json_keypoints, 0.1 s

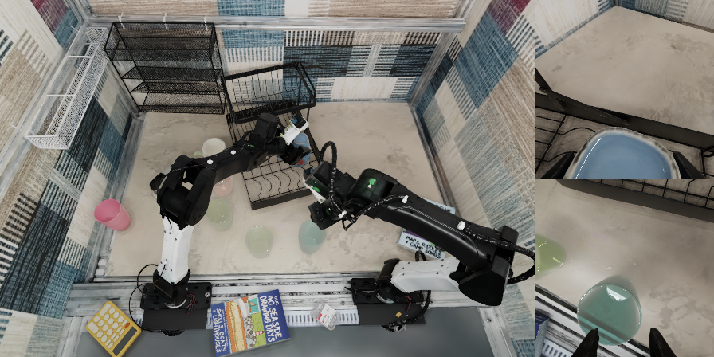R 164 -107 187, 24 21 -95, 49 -87 -7, 37. L 447 -82 129, 42 -77 -48, -87 -49 3, 72. Camera -156 28 920, 51 0 -86, -2 -100 -2
{"right": {"points": [136.2, -131.6, 300.7, 150.6, -81.9, 188.7, 178.3, -131.6, 184.7]}, "left": {"points": [396.6, 10.8, 186.7, 406.6, -104.2, 130.4, 486.5, -59.4, 127.7]}}

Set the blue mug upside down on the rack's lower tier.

{"right": {"points": [135.9, -136.7, 285.4, 143.6, -100.1, 168.0, 171.5, -148.6, 168.0]}, "left": {"points": [402.6, 12.0, 189.0, 431.8, -95.1, 136.8, 476.3, -70.6, 136.3]}}
